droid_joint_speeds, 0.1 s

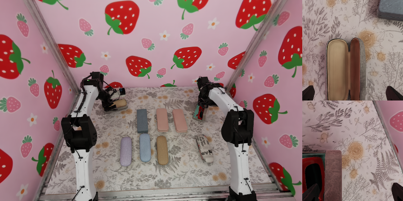R joints 6 140 126 -60 36 21, 536 -360 84, 27 -56 -78, -43 -79 43, 95. L joints 1 139 135 -67 19 76, 541 266 112, 31 -32 -89, -94 -26 -23, 95. Camera -43 74 805, 65 -4 -76, -4 -100 2

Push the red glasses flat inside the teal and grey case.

[0.00, 0.01, 0.02, 0.00, 0.00, 0.00, 0.01, 0.00, 0.00, 0.00, 0.00, 0.00, 0.00, 0.01]
